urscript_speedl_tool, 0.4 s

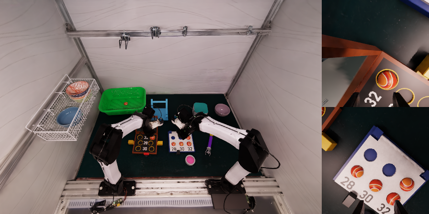R 128 753 407, -18 96 21, 77 0 64, 37. L -75 808 454, 18 97 18, 50 7 -86, 39. Camera 874, -1 76 65, 100 1 0

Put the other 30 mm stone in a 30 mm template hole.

speedl(in_tool([0.000, 0.000, 0.000, 0.00, 0.00, 0.00]), a=5) # right
rq_move(154) # right
speedl(in_tool([-0.001, 0.002, 0.002, 0.00, 0.00, 0.00]), a=5) # left
rq_move(146) # left
